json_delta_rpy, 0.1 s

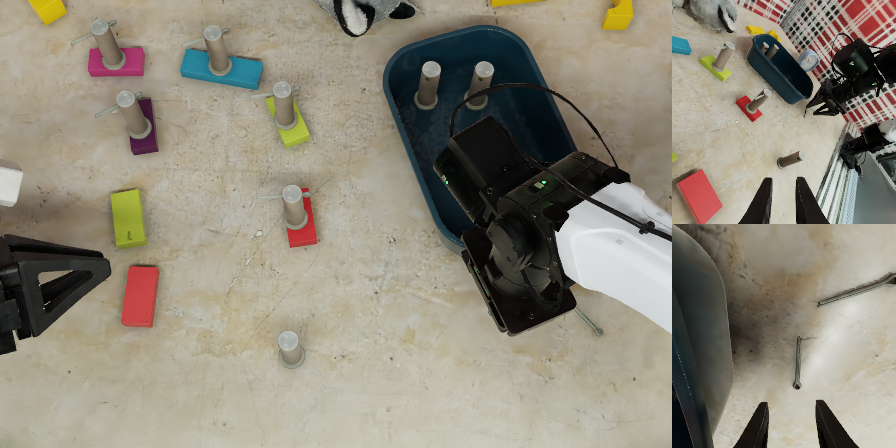R 237 -161 45, 4 -4 -100, -92 -39 -3, 31. L 224 209 166, 37 -87 -32, -59 -49 64, 15. Camera -2 0 853, 36 0 -93, 0 -100 0

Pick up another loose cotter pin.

{"right": {"rotation": {"roll": 0.0, "pitch": 0.0, "yaw": 0.2}}, "left": {"grip": 0.16}}
